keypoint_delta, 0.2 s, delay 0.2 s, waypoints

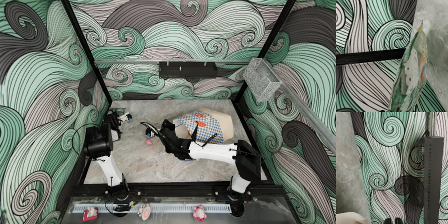R -8 619 465, -14 18 97, 7 -98 19, 6. L -381 757 639, -26 22 94, 6 97 -22, 11. Camera 887, 0 76 65, 100 0 0

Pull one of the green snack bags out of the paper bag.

R503493496528489504522500500 L501520484496494501497503499
